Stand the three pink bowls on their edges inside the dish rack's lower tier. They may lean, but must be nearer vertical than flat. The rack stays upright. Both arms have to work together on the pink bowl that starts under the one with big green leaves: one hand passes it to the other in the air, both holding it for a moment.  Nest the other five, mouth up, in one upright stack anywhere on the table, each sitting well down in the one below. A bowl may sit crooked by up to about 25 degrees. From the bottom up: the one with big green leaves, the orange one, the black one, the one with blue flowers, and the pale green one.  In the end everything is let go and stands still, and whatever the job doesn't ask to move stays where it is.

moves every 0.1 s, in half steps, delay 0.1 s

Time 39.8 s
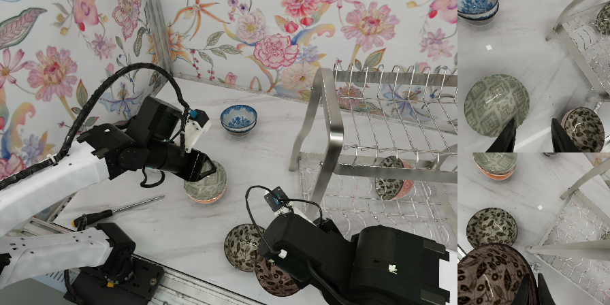C550 R535627308495575566581465546008 L489636356557575535573474437038

R589510482505490466492 L491518505502494523500
R595516491507492461492 L491518505503494525500
R612518491508492457492 L493518505503496526500
R592512494508496463492 L489514506501494521500
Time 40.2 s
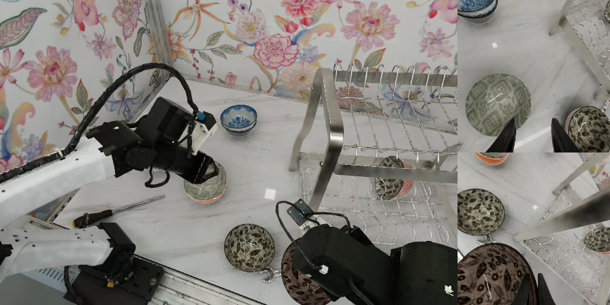C550 R546626306499574568575456549008 L490638356551578535574481435038

R592510500509500460492 L488516507502494523500
R593512510512502457492 L489516506503494525500
R603516513513506455492 L492520503503496526500
R607514518514510450492 L493522505504494528500
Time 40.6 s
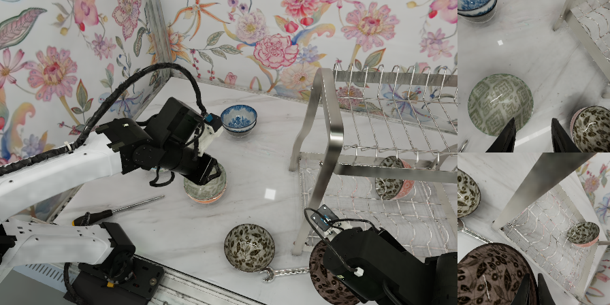C550 R558627307509569571569444546008 L491639356545582536574488434038

R603502524517514449492 L491522505505494532500
R579500522514512457492 L488518507504492528500
R576500527515514454492 L488518507504492528500
R578494531517516453492 L486520507505492532500
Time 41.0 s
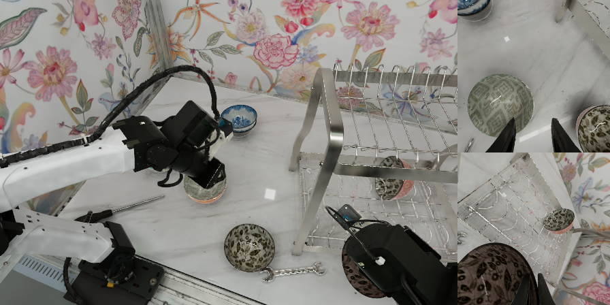C550 R571627310525562575562431536008 L493642356537585537574497432038

R582490538520520450492 L489522506507494536500
R581486541519520448492 L489524506507494538500
R565482542518516451492 L483518506507490530500
R551478541518512455492 L479512508505490519500
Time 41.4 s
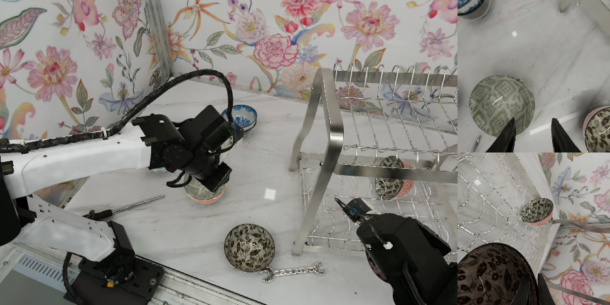C550 R584627316546547575548415524008 L495644356526588539571509431038

R540476541517508460492 L476506509503488514500
R535478538515508465492 L477504506502490512500
R535480536514506469492 L479506506502490510500
R532482535513506472492 L479506506502490510500
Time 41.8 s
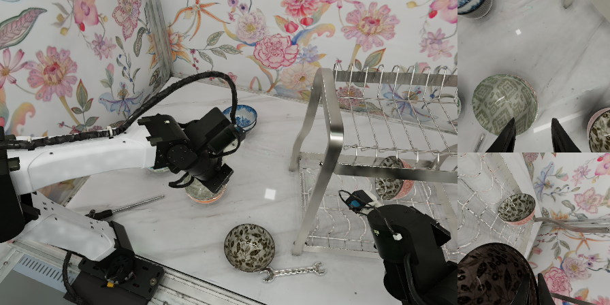C550 R588625321553536576537409518008 L494644356524588540572511432038

R531486533512502474492 L482506504501492508500
R531490533512500474492 L488504502500494506500
R531496533511496477492 L494502502
R530500534510492481492
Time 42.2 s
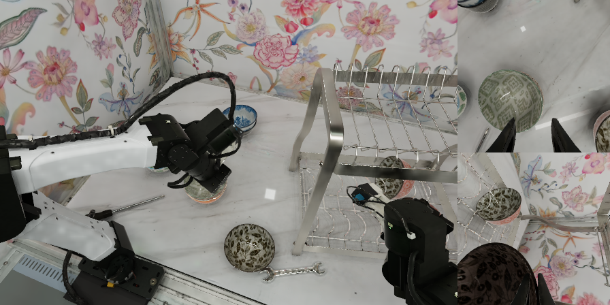C550 R596625326560526576525404513008 L492645357519589541574514435038

R533502537508488482492
R537504542508486482492
R541514547502484482492
R538518550498482484492
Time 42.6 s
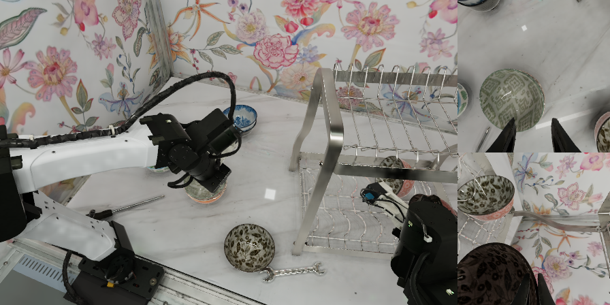C550 R604628329562522575519403514008 L492645357519589542574514435038

R528514547497480486492
R516510543498480490492
R509506535500482494492
R505504530500486496492
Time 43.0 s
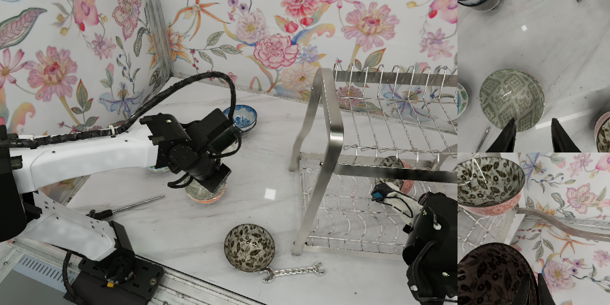C550 R611634335561526575514403522008 L492645357519589542574514435038

R503502526499488498492
R504498522501492497492
R504492522503494497492
R504484522505494496492
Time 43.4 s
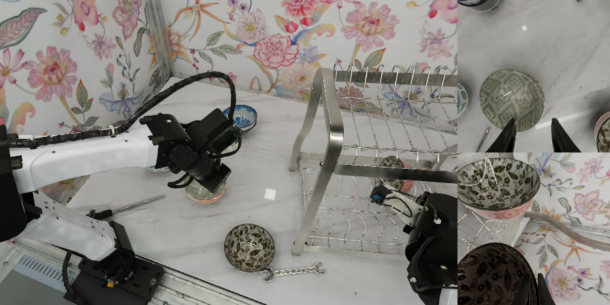C550 R612639336559531575514405528008 L492645357519589542574514435038

R506482523508494497492
R508480523508496497492
R505478519508496497492
R499476515508494497492
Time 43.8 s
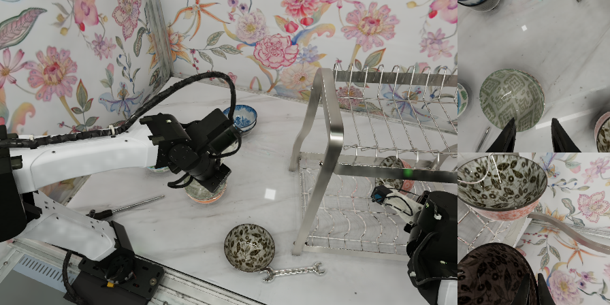C550 R613640338558533574514406531008 L492645357519589542574514435038

R499472513509494497492
R498474511509496497492
R498474511510496498492
R498474511510496498492
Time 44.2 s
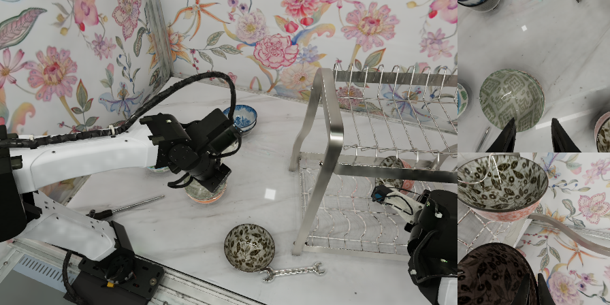C550 R613640338558532575513406531008 L492645357519589542574514435038

R497476510510496498492
R498482507508498497492
R499488503
R500494500
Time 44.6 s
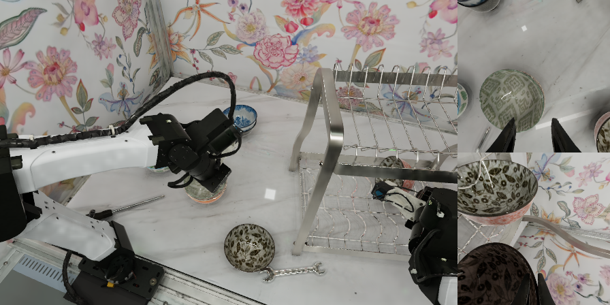C550 R613637340557529577512405527008 L492645357519589542575514435038

hold
hold
hold
hold
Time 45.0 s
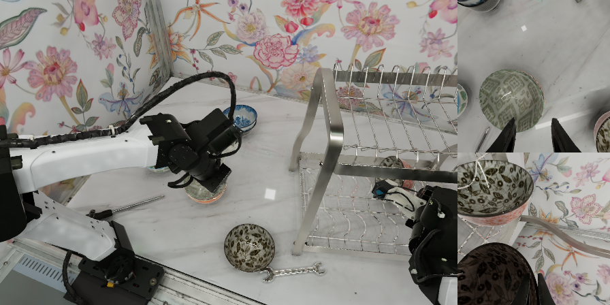C550 R613637340557528577512404526008 L492645357520589541574514435038

hold
R502512499501504502492 L502508499501492504500
R502522499501506502492 L506516498503482508500
R503534497499508503492 L511528500505468513500
R504548494497510503492 L508532505508456516500
R499552492497508503492 L502548518509460514500
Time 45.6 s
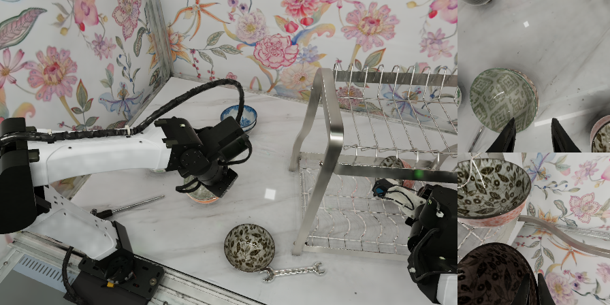C550 R614638341559527576512404525008 L496650355512590542578518440038

R496550489497506503492 L496562529510466509500
R496538489499506503492 L490552529508476505500
R494532489 L484550525507484502500
R490532491 L479546525507488502500
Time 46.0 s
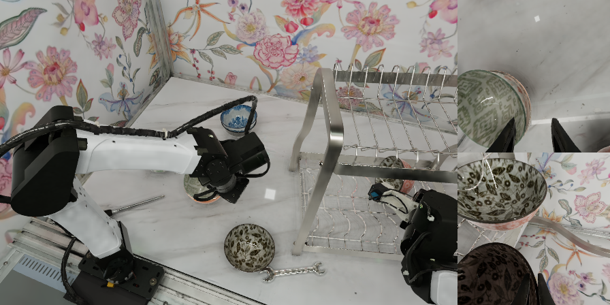C550 R613641341559527576512404525008 L498658357505590544583521449038

R488536490 L476538522506490504500
R487538488495504504492 L478530516506492504500
R493534488495504504492 L481516513506494504462
R497530486495506504492 L478508510504494505462
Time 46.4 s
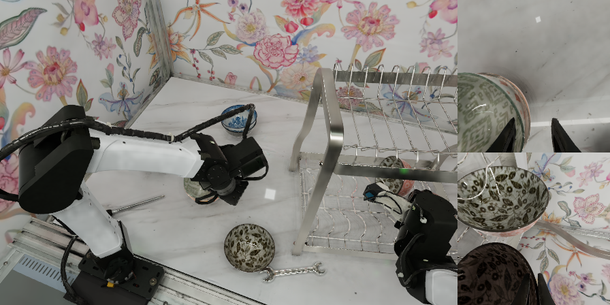C550 R611643342559526576512404524008 L498662359505589545584520450017

R501530485494506502492 L477506508503496508484
R499530485494504502492 L482508504500496504500
R499530485494504502534 L482508504
R499530485492504503534 L484508504
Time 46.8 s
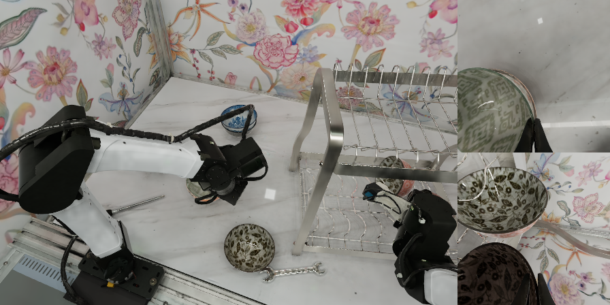C550 R611643341560525576512403523016 L497661359504589546585522451004

R498528488492502503525 L481482501
R498530490491502503500 L480454499
R494524483491500503500 L482424496
R486512480492500503500 L483400494
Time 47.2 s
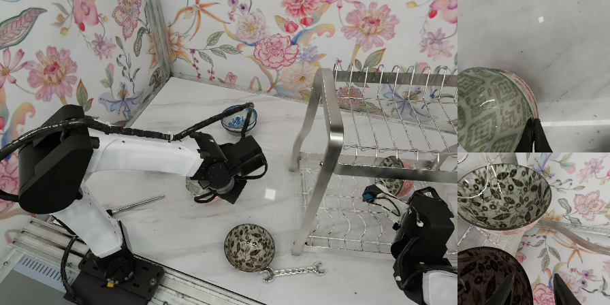C550 R611644340561526575513404523041 L496659359502589545584522451004

R483502476494500502500 L483386495
R477492468498504507500 L483414495
R477492460499508513500 L479450495
R472504459500512523500 L479478495502498506498
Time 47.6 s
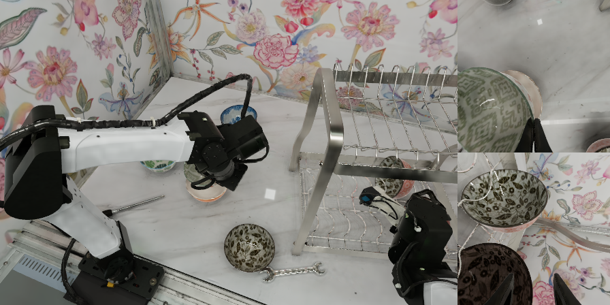C550 R606641337560525576515403519041 L496646359504589545585521452004

R474518463501516532500 L484484497
R472528470500516534500 L490482502
R474522475502516533500 L492482503
R478508480506514528500 L495482504506498498498
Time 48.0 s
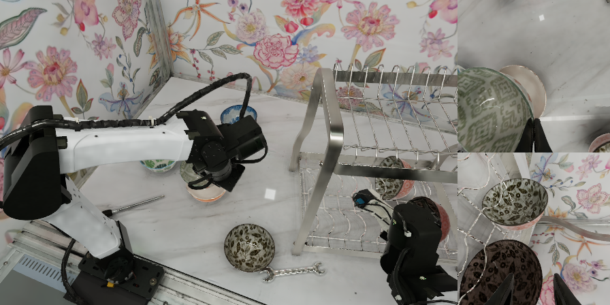C550 R600643333559532574530406516041 L494647358501590544584523451004

R484502485506512523500 L498482505506498498498
R488500485504510518500 L500486504506498498498
R488498490504508516500 L500490506
R486492492505506513500 L500496504
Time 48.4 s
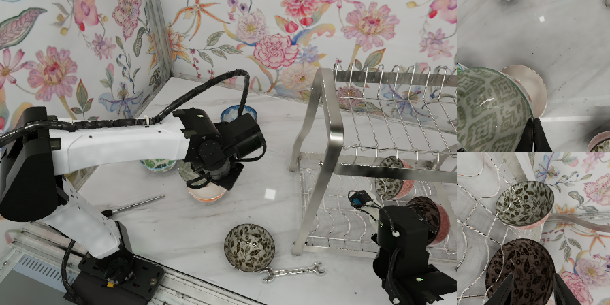C550 R597645331558535573540409512041 L494645358502589546585522453004

R486492492505506513500
R488492492505506513500
R494490496503506509500
R499488498502504506500
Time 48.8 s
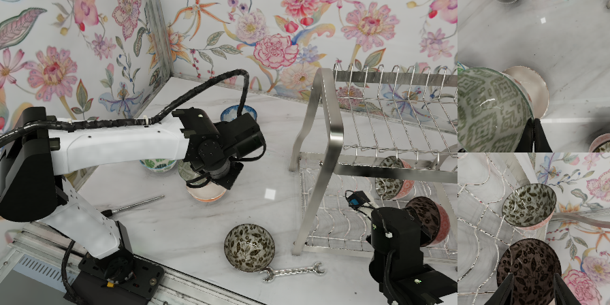C550 R595645330557537573546412509041 L494645359502589546585523453004

R502488499
R502488499
R502486499
R503486501
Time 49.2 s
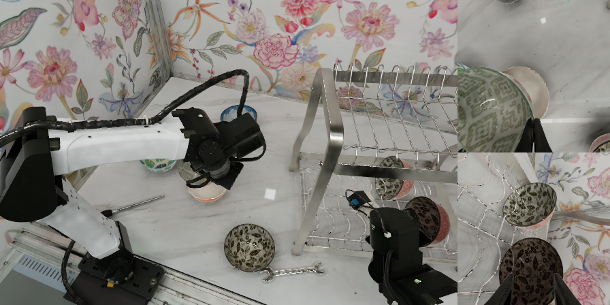C550 R595645329557537573547412508041 L494645359502589546585523453004

R501488502
R503494501
hold
hold
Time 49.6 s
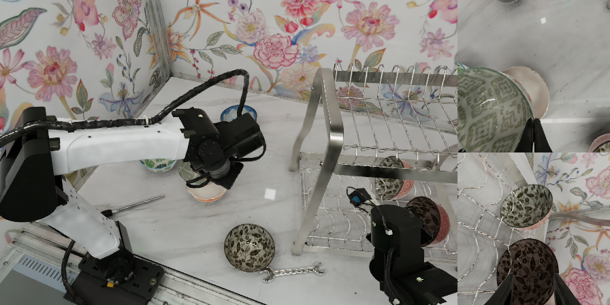C550 R595644329557538573547412508041 L494645359502589546585523453004

hold
hold
hold
R490500497502502506500 L509488520501508502498
R481502494505502513500 L517474541501516504498
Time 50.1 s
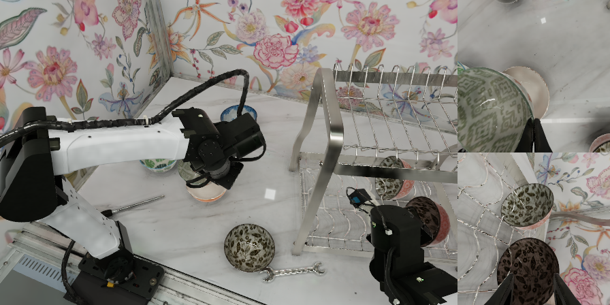C550 R595644329558538572547412508041 L494644359502588547585523453004

R474504488507504519500 L527464562500522504498
R470508483508504523500 L531468572497528510498
R472512481508504523500 L531482567494532513498
R473512480506506523500 L532490565492536514498
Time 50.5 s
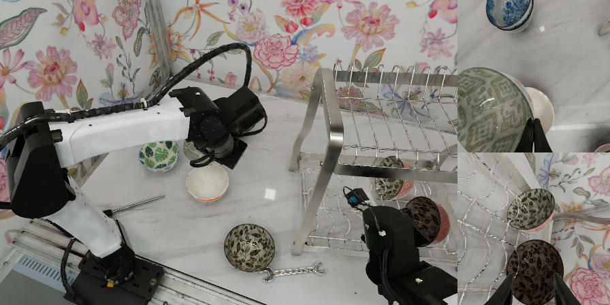C550 R589644328553540574557418504041 L499635372506586550581525447004

R473512480506506523500 L533492567492536512498
R475510479506506523500 L535492566492536512498
R475510477506506523500 L538498569491536510498
R475510477506506523500 L539504571491536510498
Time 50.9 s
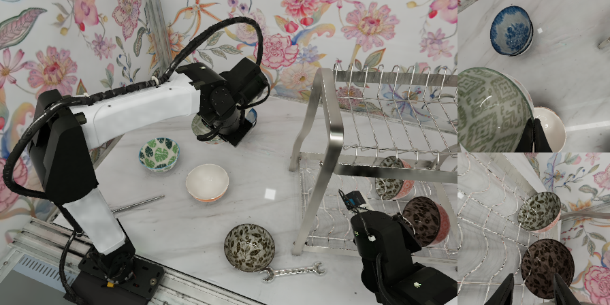C550 R585645326549543576565424501041 L502631383508587549573528438004

R475510479506506523500 L539508571490532508498
R477510479505508524500 L538516574489532506498
R477508477505508524500 L538522575489530506498
R477508479504506522500 L536528570489528504498
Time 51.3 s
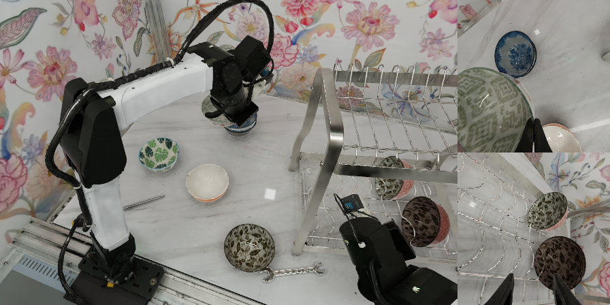C550 R580645323544546577574432498041 L507629396511588547565529430004

R477510477505506524500 L536544570489528504498
R478510474505508524500 L537558565489530504498
R479508478504508522500 L533558554490526502498
R478506476504508522500 L530574542490524502498
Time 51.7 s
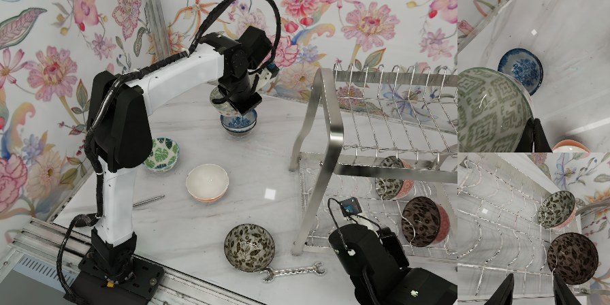C550 R574645321538549578582443496041 L510634407511590543557529423004

R478508474505508524500 L530584536491522499498
R483508476502506518500 L530572529494518496498
R480510475503508520500 L527580526494516496498
R476508475503508525500 L523592521492516496498
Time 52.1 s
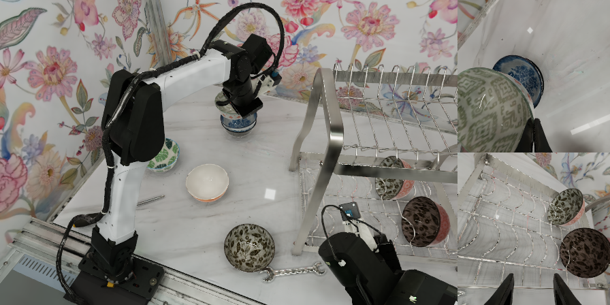C550 R569645317532552579589455494041 L512643411513591540551529419004

R466508472504508528500 L519594517492512496498
R466508470504508528500 L515590512492510496498
R466510470502510529500 L514570508494508496498
R466510470502510529500 L514550508496508495498
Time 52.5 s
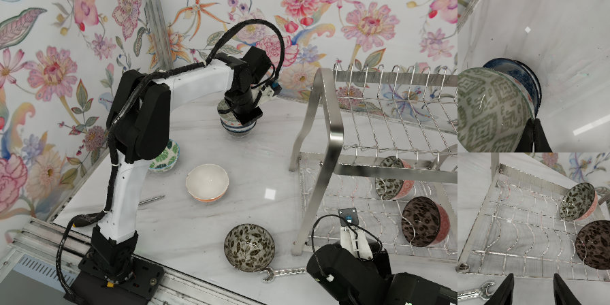C550 R562646314524555580595469493041 L513651411512591539549528417004

R462508473505512530500 L514538508495506493498
R459510475505512530500 L510538505494506496498
R456508478505514530500 L509540501492506496536
R454506481505516530500 L509540501492506496536
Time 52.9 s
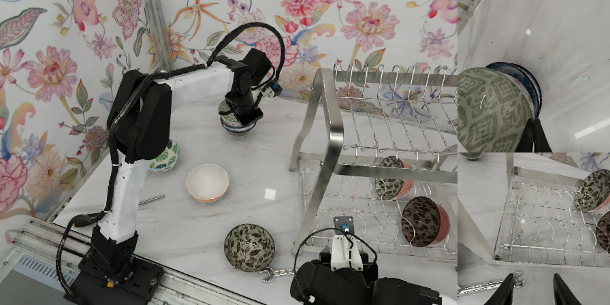C550 R553647310517558580598485490041 L514651412514590541549529418014

R447504483505520530500 L506542500490504497524
R444504487505522530500 L502544495489504500500
R438502493505526530500 L499520485488504502500
R437502498505530530500 L497484480492502501500
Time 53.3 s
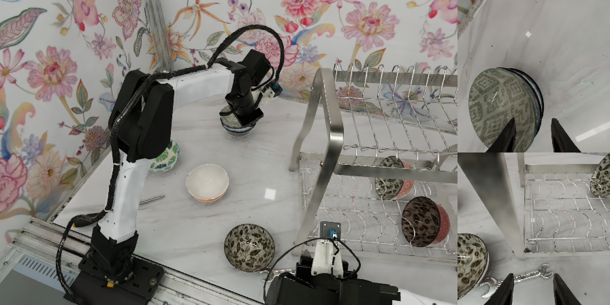C550 R541647309513560579598502482041 L514655413515591539548528417038

R436506505504532528500 L479450467490496497500
R440510509503534526500 L464430456490490491500
R460510508502530518500 L463422458491488488500
R467514510499528515500 L449428448490482484500
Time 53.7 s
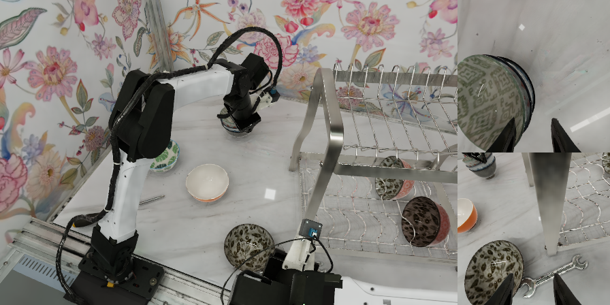C550 R528647311515560578593519467041 L510653409514593533549522416038

R473518512498528511500 L442450440487478481500
R471522515495528510500 L437474432482476481500
R489524506494520502500 L437480432480474480500
R510520498494512496500 L442476436484474478500
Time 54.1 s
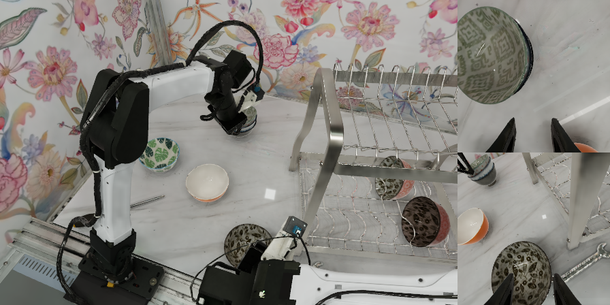C550 R520648314517561577585530457041 L500651400516595526559512420038

R523518492493506492500 L449472442485474478500
R523516492494502489500 L448472440485474476500
R521516492493502488500 L448474440485474476500
R521516492493500488500 L448478440484474478500
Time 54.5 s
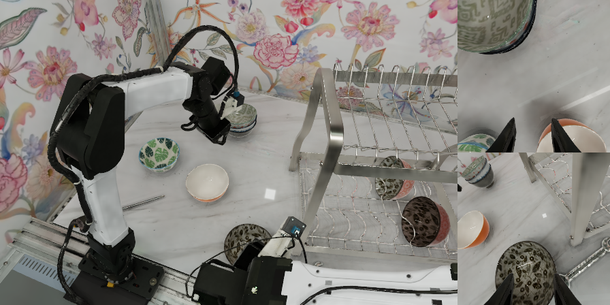C550 R520648314518562576584531455041 L489652391520596519569500427038

R519514493493500488500 L447478438484474478500
R513512495497500491500 L449480438484476478500
R511512496497500492500 L451482437482478479500
R508508497 L468480454487484483500
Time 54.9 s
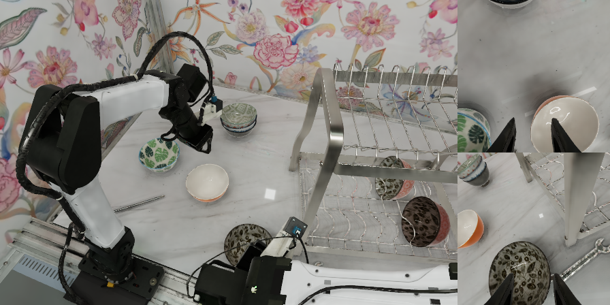C550 R522649313521563575585527454041 L479652383526596514577488437038

R506506498 L477482460488486485500
R502504499 L480484458489488487500
L476486458490488489500
L479482461490490489500
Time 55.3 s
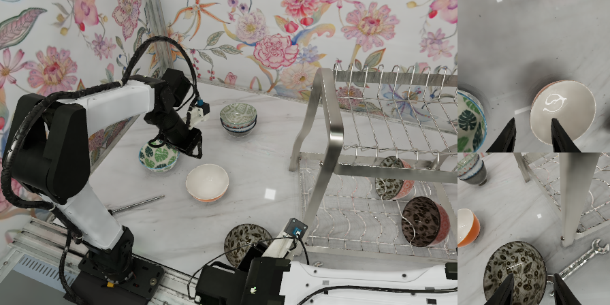C550 R522650313522563575585526454041 L474653378530595510580480444038

L483482466492490490500
L486484469493492492500
L488486468493494492500
L490484472493494492500
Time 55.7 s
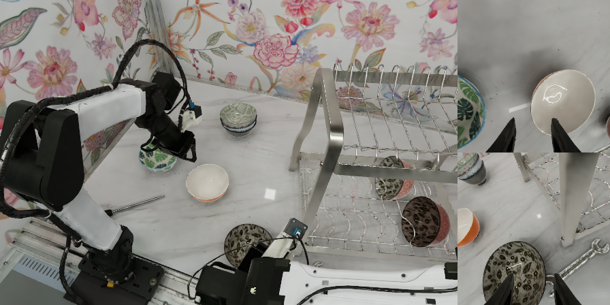C550 R523650313522563575585525454041 L472653376532594509582477447038

L490484472493494492500
L490484474495494493500
L495484474496496495500
L499482479
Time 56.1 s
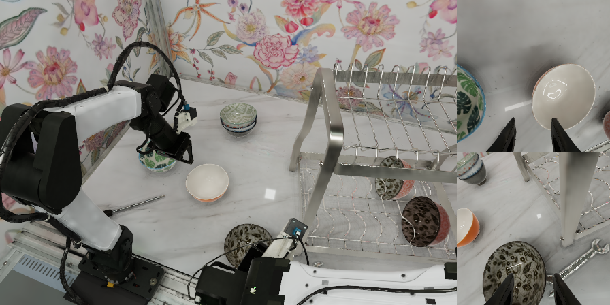C550 R523650313522563575585525454041 L470653375534594508583475450038

L502482482
L501482485
L501482485
L501482485
L501484487
